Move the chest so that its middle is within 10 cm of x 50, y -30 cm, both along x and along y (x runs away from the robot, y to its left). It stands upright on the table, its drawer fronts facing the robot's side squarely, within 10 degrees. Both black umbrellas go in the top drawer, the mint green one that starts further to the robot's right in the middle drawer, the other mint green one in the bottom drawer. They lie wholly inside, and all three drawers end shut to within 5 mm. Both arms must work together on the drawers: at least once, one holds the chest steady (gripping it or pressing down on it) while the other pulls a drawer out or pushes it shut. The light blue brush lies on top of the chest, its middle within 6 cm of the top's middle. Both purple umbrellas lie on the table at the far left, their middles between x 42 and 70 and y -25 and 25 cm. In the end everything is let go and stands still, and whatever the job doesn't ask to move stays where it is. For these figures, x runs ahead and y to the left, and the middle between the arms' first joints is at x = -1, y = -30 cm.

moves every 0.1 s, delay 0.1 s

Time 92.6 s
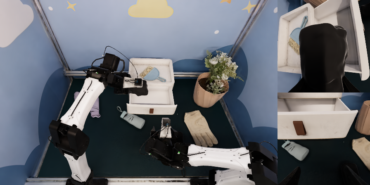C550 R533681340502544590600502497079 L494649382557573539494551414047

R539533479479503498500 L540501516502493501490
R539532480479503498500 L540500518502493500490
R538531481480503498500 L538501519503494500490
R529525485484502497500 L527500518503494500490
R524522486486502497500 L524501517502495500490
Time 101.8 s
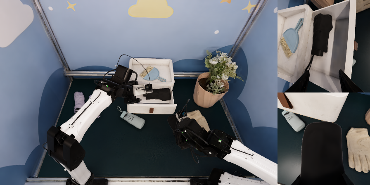C550 R550673334482578559595498531049 L501654373553571547515546413054

R468472506496465499490 L473490483504478481494
R467472510497464501490 L470492486505476481495
R465471512499464502490 L467495489506475482500
R464473516500464503490 L466498493507474483500
R462474518501464503490 L466501495508473483500
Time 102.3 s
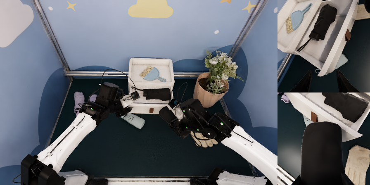C550 R541660342466581548577495563049 L488660362551560562548540422045

R462477521502465504490 L465504499509473484500
R462479523503465504490 L464505502509472485500
R464482525503467504490 L463505506509472484500
R465484527504467504490 L463506508509472484500
R466488528505469504490 L463508510509472483500
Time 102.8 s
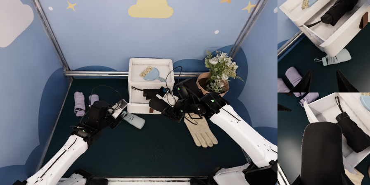C550 R531653354455580539555491583049 L476669358540552576572534439045

R468491529505469504490 L464508512509472483500
R469493529505471504490 L466507515509472482500
R470494530505472504490 L466507517509472482500
R471495530505472504490 L466506519509473481500
R471497530505472504490 L466508520509473481500
